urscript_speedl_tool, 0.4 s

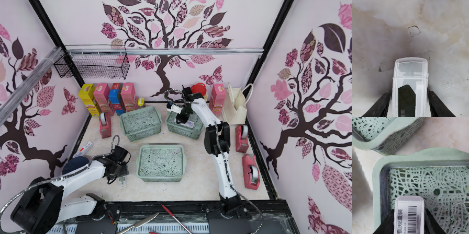R 20 772 613, -38 91 15, 35 -1 94, 39. L -308 871 317, -7 97 25, 95 -1 31, 53. Camera 891, 0 77 64, 100 0 0

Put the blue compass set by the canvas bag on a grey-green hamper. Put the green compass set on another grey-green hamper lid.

speedl(in_tool([-0.001, 0.001, 0.001, 0.00, 0.00, 0.00]), a=5) # right
rq_move(255) # right
speedl(in_tool([0.000, 0.000, 0.000, 0.00, 0.00, 0.00]), a=5) # left
rq_move(117) # left
